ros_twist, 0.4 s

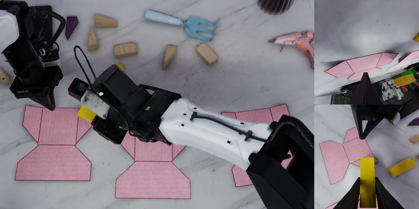R 285 108 77, 25 53 -81, 90 -43 -1, 29. L 328 230 48, -39 -24 -89, -1 -96 26, 0. Camera -3 -1 850, 38 -2 -92, -1 -100 2

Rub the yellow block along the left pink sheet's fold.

right_twist: {linear: {x: -0.046, y: 0.135, z: -0.003}, angular: {x: 0.05, y: 0.00, z: 0.30}}
right_gripper: {position: 0.000}
left_twist: {linear: {x: 0.000, y: 0.000, z: 0.000}, angular: {x: 0.00, y: 0.00, z: 0.00}}
left_gripper: {position: 0.000}
